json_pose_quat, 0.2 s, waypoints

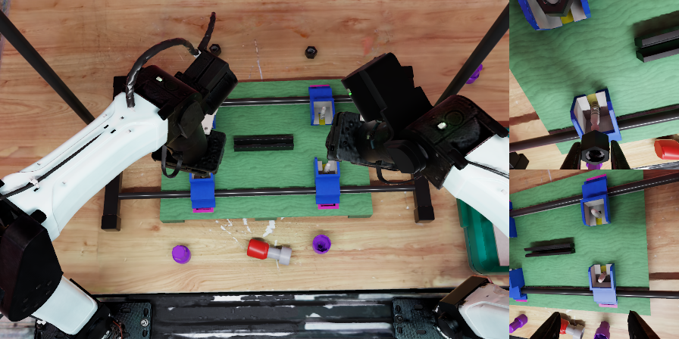R 258 -124 173, 32 23 -92, -9 -96 -27, 57. L 255 121 100, 0 0 -100, -25 -97 0, 21. Camera -7 3 846, 32 3 -95, -1 -100 -3
{"right": {"position": [0.258, -0.124, 0.173], "rotation": [0.126, -0.977, 0.068, -0.156], "gripper": 0.057}, "left": {"position": [0.255, 0.121, 0.100], "rotation": [0.002, 0.992, -0.124, 0.001], "gripper": 0.021}}

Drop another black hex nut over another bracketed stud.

{"right": {"rotation": [0.127, -0.977, 0.068, -0.156]}, "left": {"position": [0.255, 0.120, 0.093], "rotation": [0.002, 0.992, -0.124, 0.004], "gripper": 0.010}}
